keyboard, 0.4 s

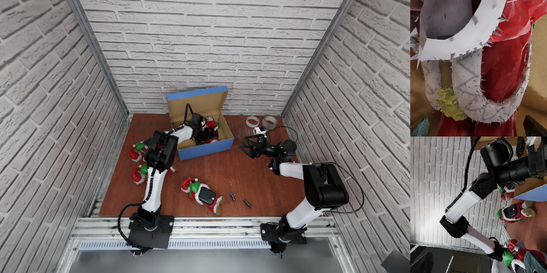R 214 641 455, -97 -7 23, -4 99 13, 92. L 65 825 617, 62 73 29, 77 -64 -1, 93. Camera 886, 3 79 61, 100 -4 0

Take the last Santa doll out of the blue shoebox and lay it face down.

L> s1 x10
